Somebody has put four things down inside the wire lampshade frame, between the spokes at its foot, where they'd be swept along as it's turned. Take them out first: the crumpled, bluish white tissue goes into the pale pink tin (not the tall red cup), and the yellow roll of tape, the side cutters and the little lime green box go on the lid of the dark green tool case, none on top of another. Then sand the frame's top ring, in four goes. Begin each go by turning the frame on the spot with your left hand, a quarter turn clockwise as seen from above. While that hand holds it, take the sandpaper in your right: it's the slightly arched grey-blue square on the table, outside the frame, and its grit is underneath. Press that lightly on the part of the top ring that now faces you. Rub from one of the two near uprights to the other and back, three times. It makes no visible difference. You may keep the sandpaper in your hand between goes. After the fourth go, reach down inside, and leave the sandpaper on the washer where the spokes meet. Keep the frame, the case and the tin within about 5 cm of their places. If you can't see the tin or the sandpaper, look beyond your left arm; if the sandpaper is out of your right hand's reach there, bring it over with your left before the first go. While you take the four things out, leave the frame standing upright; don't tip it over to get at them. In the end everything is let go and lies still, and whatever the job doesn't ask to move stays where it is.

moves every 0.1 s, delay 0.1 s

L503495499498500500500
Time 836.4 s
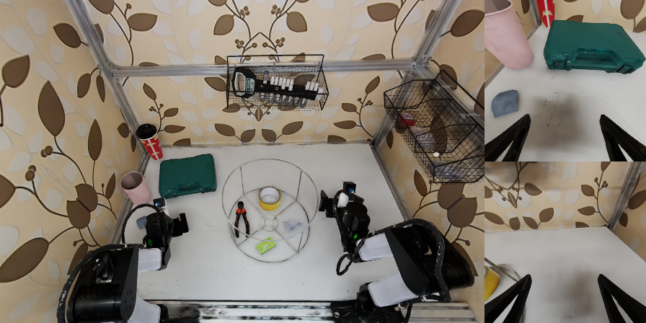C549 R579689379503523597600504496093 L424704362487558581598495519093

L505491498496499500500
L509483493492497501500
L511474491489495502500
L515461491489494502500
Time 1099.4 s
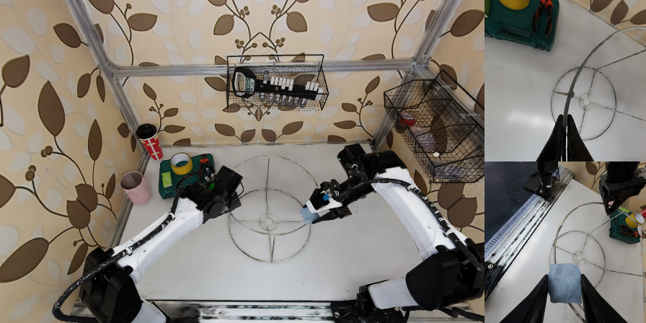C549 R540657337430570488461477589043 L480671359508585553594476525004

L515497522499540497496
L518497522499539497496
L518497521499538497496
L519497520500537497496
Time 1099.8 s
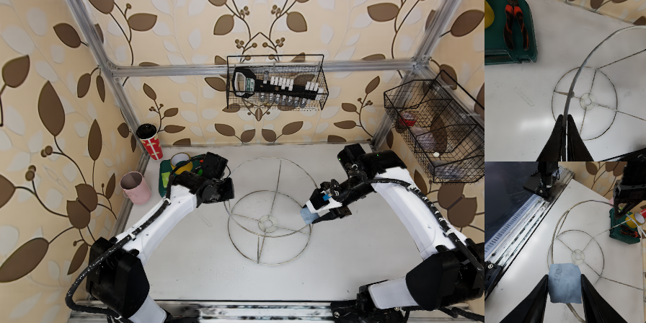C549 R540657337430570488461477589043 L480671369525585545597475493004

L518496518500536498496
L519496517499535498496
L520496516499534498496
L520496515499532497496
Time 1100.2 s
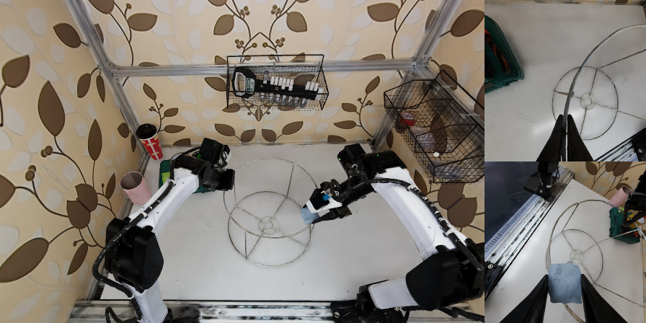C549 R540657337430570488461477589043 L483671377536586537592475470004

L519497511499529497496
L516497506498524497496
L513496503499518497496
L510496502499513497496
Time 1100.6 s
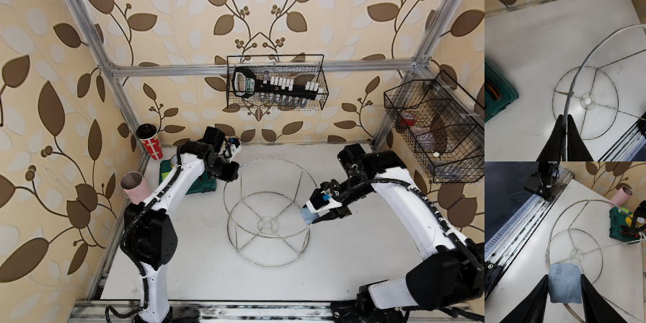C549 R540657337430570488461477589043 L488671384543586527583475449004

L507496502500509497496
L506496504500507497496
L506496505501506497496
L506495507501505497496
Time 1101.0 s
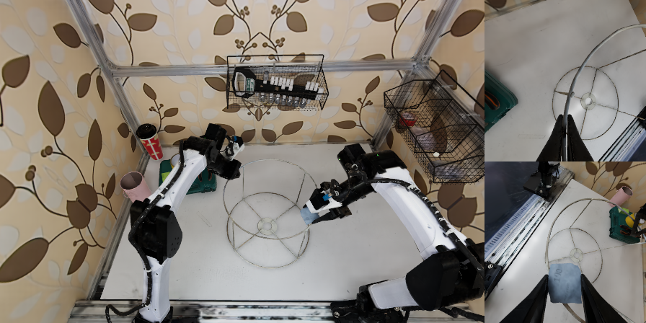C549 R540657337430570488461477589043 L489671386545586524579475444004

L506495508501504497496
L505495507501504497496
L504495504501503497496
L503495502501503497496
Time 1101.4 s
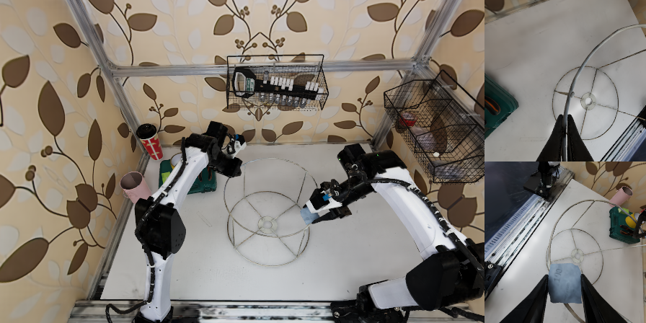C549 R540657337430570488461477589043 L490671387545586523578475443004

L502495501501503497496
L502495501501503497496
L503495501502503497496
L503495501501502497496
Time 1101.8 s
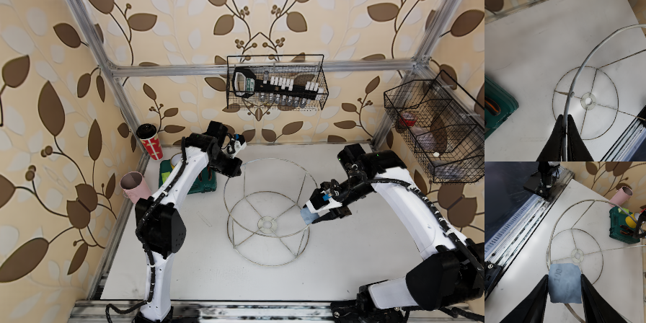C549 R540657337430570488461477589043 L490671388545586523577475442004

L503495501501502497496
L503495501501501497496
L504495501
L504495501
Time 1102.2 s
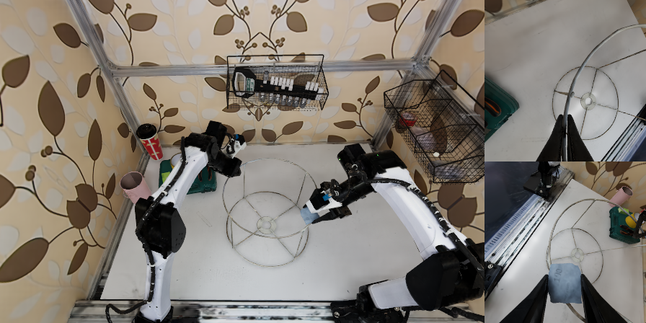C549 R540657337430570488461477589043 L490671388546586522576475441004

L504496501
L503496501
L503496502
L502496502
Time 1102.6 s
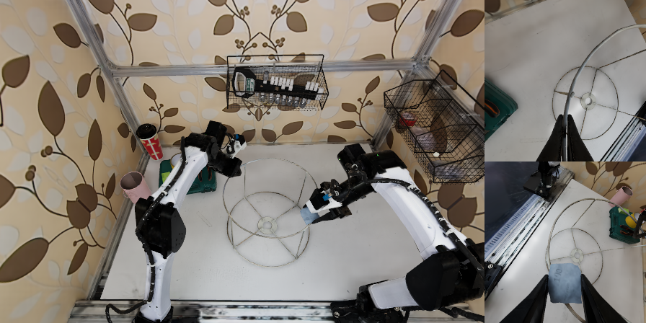C549 R540657337430570488461477589043 L490671387547586522576474440004

L501497502
L501497502
L500498501
hold
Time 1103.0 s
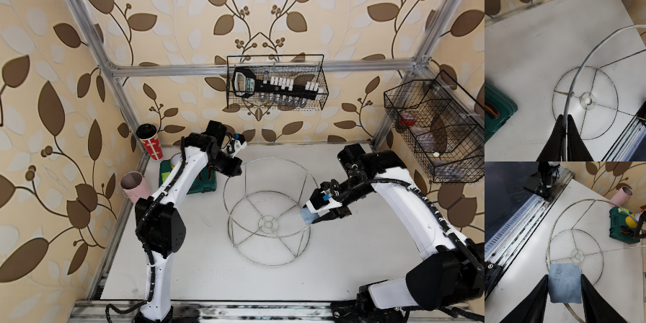C549 R540657337430570488461477589043 L491671388548585522576474440004

hold
hold
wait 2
R496502495497502499490
R491504489495504498490
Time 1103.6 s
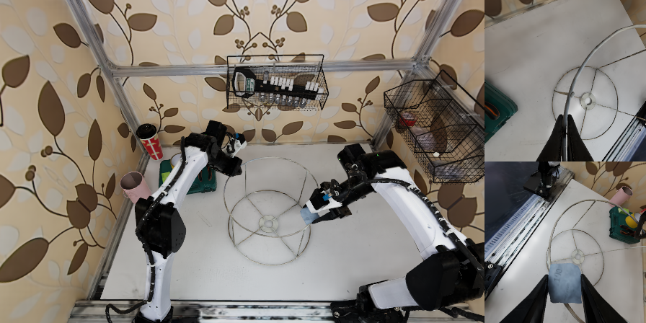C549 R540657337430570488461477589043 L491671388548585523576473440004

R487507482492508496490
R486509479491511495490
R491507486493510496490
R493507492493511496490 L500498500
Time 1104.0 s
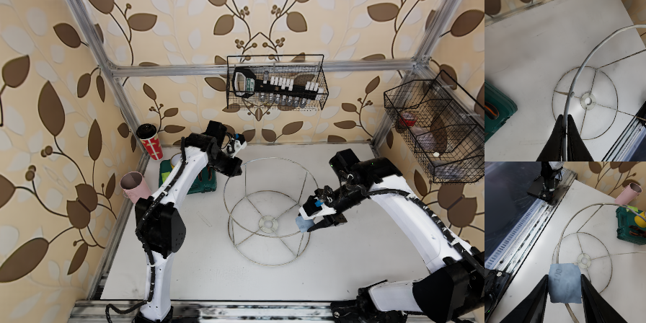C549 R536658330431571485463484592043 L491671388548585523576473440004

R494508495493511496490 L500498500
R495508495495508497490 L500498500
R498508498497506498490 L500498500
R500510502499505499490 L500498500
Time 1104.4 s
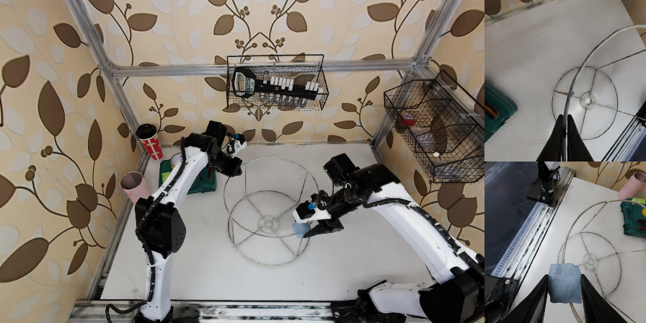C549 R533659327433572485469491595043 L491671388548585522576473440004

R501510503500504499490 L500498500
R501511502 L500498500
R501510502
R501510502
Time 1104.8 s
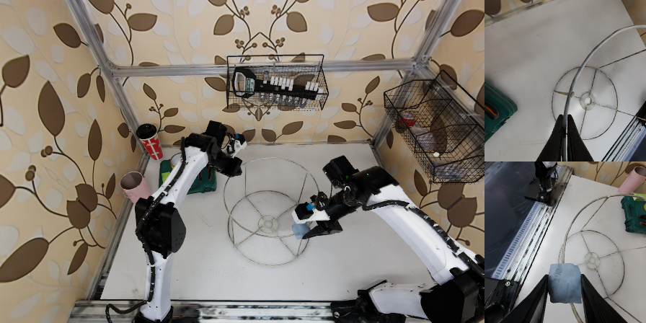C549 R533662328433572485471492595043 L491671388548585522576473440004

R501512502
R501512502
R501510502
R501507502
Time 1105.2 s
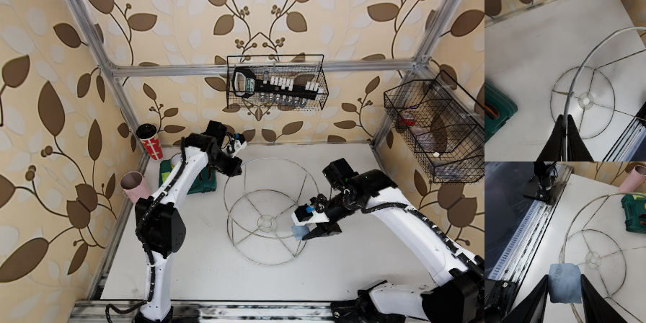C549 R533664328432572486471492595043 L491671388548585523576474440004

R501506501
R501506501
R501506501
R501505501
R501505501
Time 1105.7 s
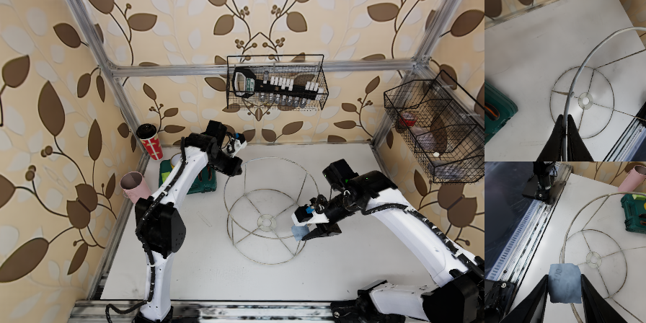C549 R533664328432572487472491595043 L491671388548585523576474440004

R501504501
R501504501
R501504501
R501504501
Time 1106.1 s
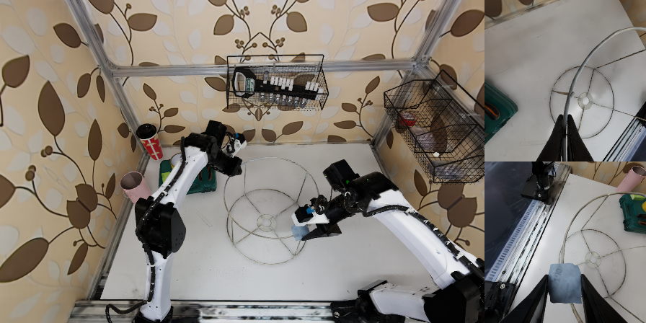C549 R533664328432572488472490596043 L491671388548585523576473440004

R493503501496508498490
R485502501492515498490
R476501500492520500490
R471500500492522502490
R468500501494522503490 L503501501
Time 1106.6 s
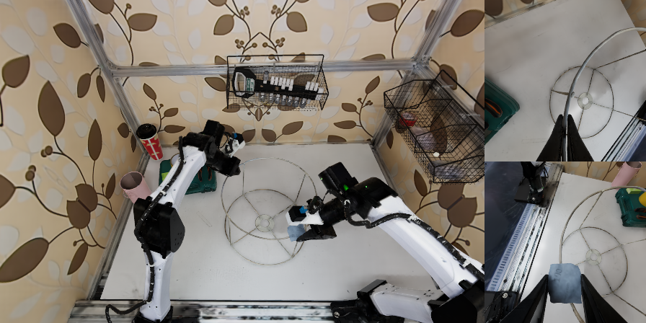C549 R529664327432573493483494598043 L489670388548585522575474440005

R467499503495521504490 L504501502
R467498507496521504490 L504501502
R467497510498521505490 L504501502
R466497514499521505490 L504501501
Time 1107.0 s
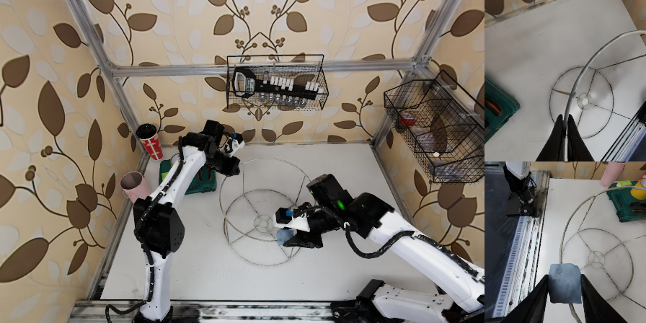C549 R521664324430572502501498600043 L489670388547585523576474441005

R466496517501522505490 L504501500
R465496519501522504490 L503502500
R465495520502522504490 L502502499
R464492522503521504490 L502502498
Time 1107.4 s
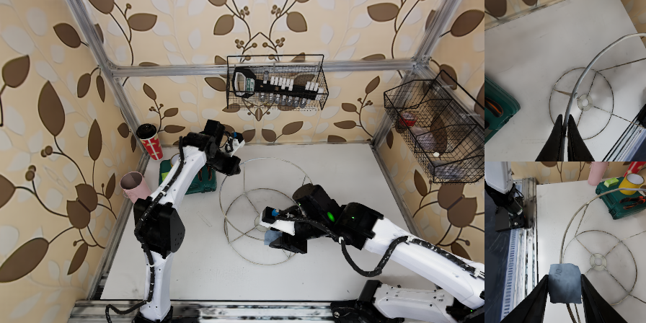C549 R512665324431571513517499598043 L489670389547585524577474441006

R464490524503520505490 L501503498
R463488526503520505490 L501503497
R462487528504520506490 L501504496497499500495
R463485530504520507490 L501504495496499500495
